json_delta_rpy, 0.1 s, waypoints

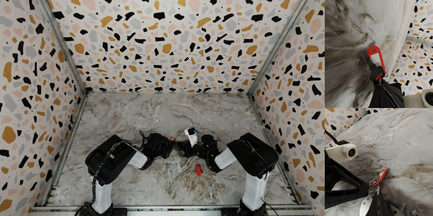R 339 -43 30, 54 75 -38, 65 -66 -38, 2. L 335 -11 39, 55 -69 -47, 44 -23 87, 2. Camera -115 75 875, 64 -2 -77, -1 -100 2

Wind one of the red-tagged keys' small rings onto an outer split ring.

{"right": {"position": {"x": -2.9, "y": 5.0, "z": -11.6}, "rotation": {"roll": -0.6, "pitch": 1.1, "yaw": 0.0}, "grip": 0.00}, "left": {"position": {"x": 3.8, "y": -4.9, "z": 11.6}, "rotation": {"roll": -1.2, "pitch": -1.4, "yaw": 0.0}, "grip": 0.00}}
